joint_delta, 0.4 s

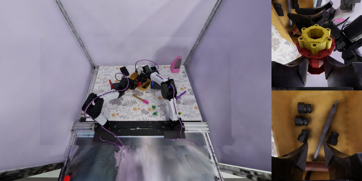R joints 25 133 106 -31 -22 -20, 469 -18 48, 29 56 -77, 82 -57 -11, 38. L joints -33 93 51 15 2 -89, 374 12 164, 73 -53 -43, 35 -25 90, 34. Camera -174 11 958, 51 2 -86, 1 -100 -2

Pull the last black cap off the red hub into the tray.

R500483546438499500499 L495499500498495499466
